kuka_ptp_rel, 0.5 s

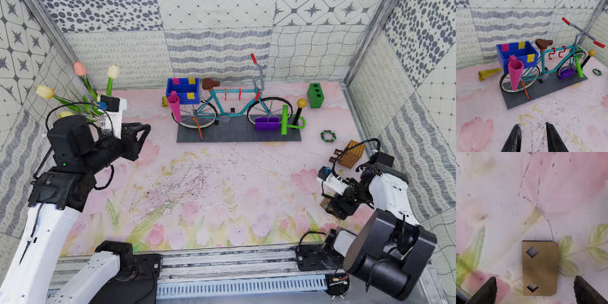R joints -34 64 33 -56 -15 -75, 158 -352 52, 16 20 -97, 69 -72 -3, 70. L joints -10 48 54 -29 19 0, 288 205 320, 79 -48 -38, -45 -88 16, 21. Camera -117 2 858, 51 -2 -86, -5 -100 -1

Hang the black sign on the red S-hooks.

R: PTP_REL {A1 1.50, A2 2.39, A3 -3.40, A4 6.60, A5 -0.09, A6 1.93}
R: GRIP(69.4)
L: GRIP(22.1)
